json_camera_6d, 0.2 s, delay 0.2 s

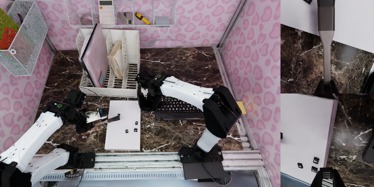R 20 85 841, -28 56 78, 95 3 32, 16. L -231 152 816, 28 40 88, 30 83 -47, 10. Camera 875, -2 -50 -87
{"right": {"position": [0.020, 0.085, 0.841], "rotation": [-0.157, -0.827, 0.540, 0.947, 0.028, 0.319], "gripper": 0.016}, "left": {"position": [-0.231, 0.152, 0.816], "rotation": [0.913, -0.393, -0.111, 0.300, 0.830, -0.470], "gripper": 0.010}}

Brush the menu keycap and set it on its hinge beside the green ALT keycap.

{"right": {"position": [0.078, 0.045, 0.863], "rotation": [-0.111, -0.853, 0.510, 0.981, -0.013, 0.193], "gripper": 0.011}, "left": {"position": [-0.238, 0.165, 0.815], "rotation": [0.924, -0.353, -0.148, 0.237, 0.831, -0.503], "gripper": 0.000}}
